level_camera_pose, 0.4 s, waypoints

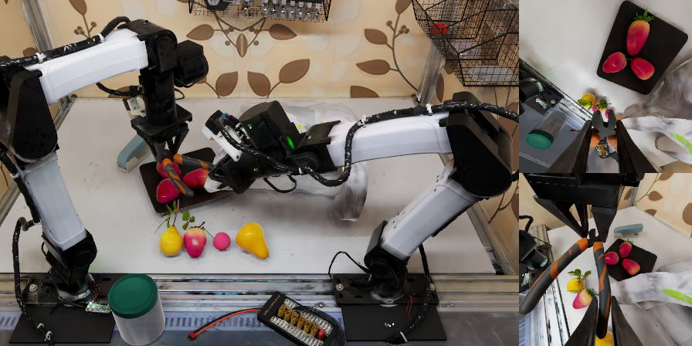R -86 578 684, -74 53 41, 49 0 87, 15. L -192 560 723, -5 100 4, 69 1 72, 29. Camera 756, 0 65 76, 100 0 0
R479644421426553541549500587015 L452640431495600504569501572029

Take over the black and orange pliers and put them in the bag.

R478644421425552540547501588000 L452640431495600504569500572055
